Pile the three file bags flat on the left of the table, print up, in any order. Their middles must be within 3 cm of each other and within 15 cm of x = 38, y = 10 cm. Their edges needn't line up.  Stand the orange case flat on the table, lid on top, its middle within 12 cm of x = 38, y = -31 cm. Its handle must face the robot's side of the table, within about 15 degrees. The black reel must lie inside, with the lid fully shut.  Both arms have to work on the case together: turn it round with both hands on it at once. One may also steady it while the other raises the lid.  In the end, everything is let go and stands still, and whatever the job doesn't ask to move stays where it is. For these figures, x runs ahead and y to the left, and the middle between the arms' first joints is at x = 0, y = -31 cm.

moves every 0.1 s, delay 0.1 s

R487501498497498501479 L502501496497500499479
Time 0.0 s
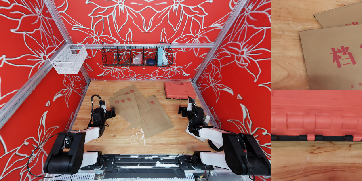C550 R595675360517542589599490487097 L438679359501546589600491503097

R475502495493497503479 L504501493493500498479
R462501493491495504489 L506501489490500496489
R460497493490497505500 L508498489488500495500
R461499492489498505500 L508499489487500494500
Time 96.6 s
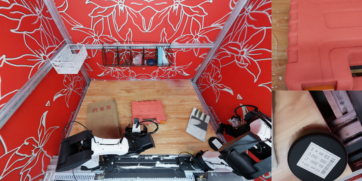C550 R636670299501600505587501451096 L496674323502548588600501498097

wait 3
R501515500 L503508502503497500500
R500530501 L506515504505493500500
R499539500 L507519506507491501500
R500545501 L507516512507491499500
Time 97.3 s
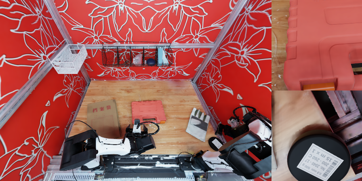C550 R635676298499600503587503451096 L496680323497547588600505500097

R504544504 L506507517507493496500
R506539505501500497500 L505503518506495495500
R507535505502500496500 L503503522505496496500
R507530505502500496500 L501505522503497499500
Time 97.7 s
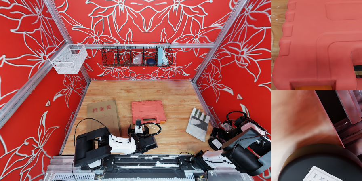C550 R635688298498600503587503451096 L498682326495543590600501505097

R504525503502500496500 L499507520502498501500
R503516503501500497500 L498507512
R502509502 L499507506
R499506497 L499507503
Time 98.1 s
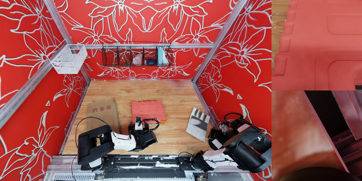C550 R635693299499600504587502451096 L498682331494541591600500507097

R495505491 L498507502
R492505488 L497508502
R493503490 L497508502
R495501493 L497507502
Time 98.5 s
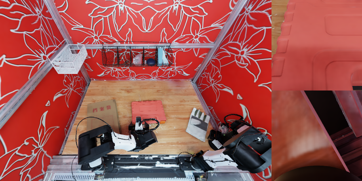C550 R635694297499600504587502451096 L498682331494541591600501506097

R495501492 L498504501
R494501490
R493501490
R493501491
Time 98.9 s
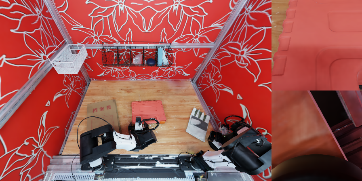C550 R634694295500600504587502451096 L498683331493541591600501507097

R494502494
R495502495
R495502497
R495502497
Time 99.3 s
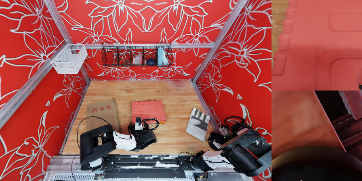C550 R633694294500600504587502451096 L498683331493541591600502507097

R495502497500500500484 L500500500500500500472
R495502497500500500484 L500500500500500500472
R497501497500500499490 L500501500500500500484
R498501498500500500491 L499500500500500500488
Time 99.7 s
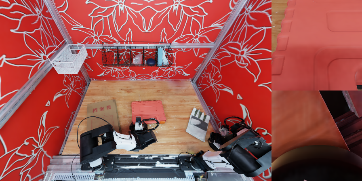C550 R633694294501600505587502451091 L498683331494541591600501507081

R499501499500500500491 L499500500500500500488
L499500500500500500488
hold
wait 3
R500487499 L499495501497500500490
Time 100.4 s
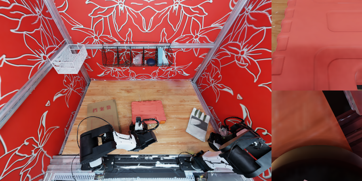C550 R632694294501600505587502451091 L498683331494541591600501506081

R500473499 L499489502493500500490
R499459500 L499478505486500499490
R501449504 L499467507480500498490
R491454509500494498490 L499461510477500499490
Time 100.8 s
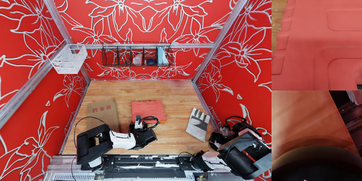C550 R633686293501600505587501451091 L498680332494551586600501506081

R478463512499489500490 L499461511476500499490
R465476515497484502490 L498462513476500499490
R463483517497482502490 L497462513476500499490
R464486519498482500490 L496463514476501499490
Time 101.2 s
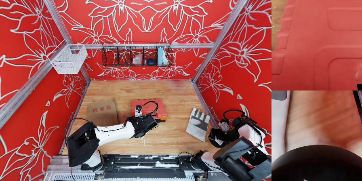C550 R624679298499600504594502467091 L498669338494570571600501507081

R465488519499483499490 L495464515476501499490
R465489519499483499490 L496467517476500499490
R464491519499484499490 L496468518476500498490
R464493518498484499490 L496474516479500499490
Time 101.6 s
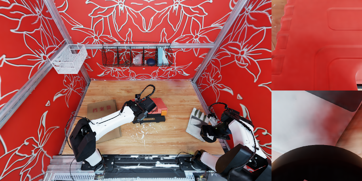C550 R611677305498600503600502491091 L498659344496586551600501506081

R465492519499485499490 L497480512483500499490
R466491520499485498490 L497488505490500499517
R467490522500485498490 L497493500494500499517
R467489524500485498490 L498480497505500500513
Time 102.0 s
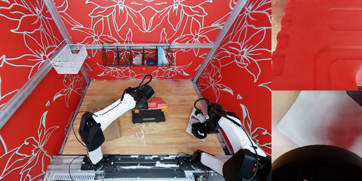C550 R598677311498600500599502514091 L497655349496592540600501507096

R468489525501485499490 L502465495514501501500
R468490525501485499490 L503466482522501501500
R469490525501486499490 L503471469526500500500
R477491520501490499490 L500479472523498499500
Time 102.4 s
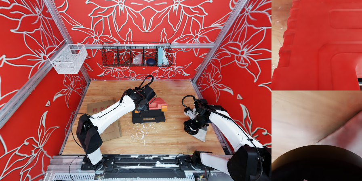C550 R587676317498600498594503534091 L497652342494587550600505503097

R479490520502491499490 L501493482523496497500
R478490520502490499490 L502506489524495496500
R477491521502490499490 L500512488523495496500
R471491523502487499490 L505512500522496495500
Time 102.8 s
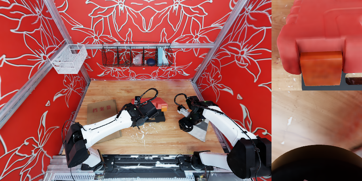C550 R580675321499600497589503546091 L495659332491577563600510503097

R468491524501485499490 L506509516522496492500
R475491520502488499490 L506505530517496491500
R487492514502494500490 L505501536513497492500
R496493507 L508485536510498493500
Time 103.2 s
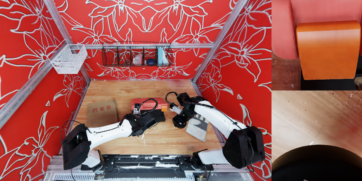C550 R572675326499600497582503557091 L494667336492570571600506506097

R499493506 L508478529508500495500
R498493506 L508468526508501498500
R498493506 L509457528509501497500
R499494505 L508453535511501497500
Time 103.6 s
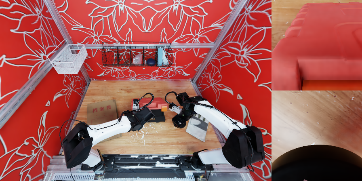C550 R572674327499600498582502557091 L494663344492567574600505506097

R499496503 L506454540512500497500
L506458537512500496500
L506459542513499495500
L506460546514499495500
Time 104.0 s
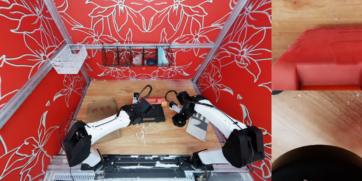C550 R572673327499600498582502557091 L493656352492563577600507505097

L506462543514499495500
L506462546515499494500
L507463548516500494500
L508464546515500494500
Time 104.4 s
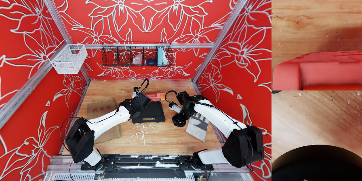C550 R572673327499600498582502557091 L492653363491558581600508506097

L507466550516500493500
L508467552516500494500
L508470547515500494500
L508473543514501494500
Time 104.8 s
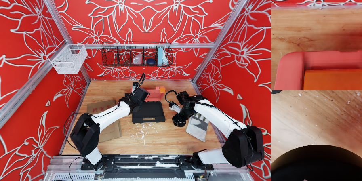C550 R572673327499600498582502557091 L491650376490551585599508508097

L508475537513502494500
L508473519511502494500
L509471504510501494500
L509470493509501494500
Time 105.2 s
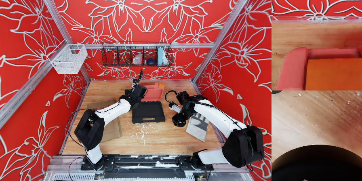C550 R572673327499600498582502557091 L491650382490548587599507507097

L507470489508501494500
L505469487507500494500
L505470489507500494500
L503473490506499495500
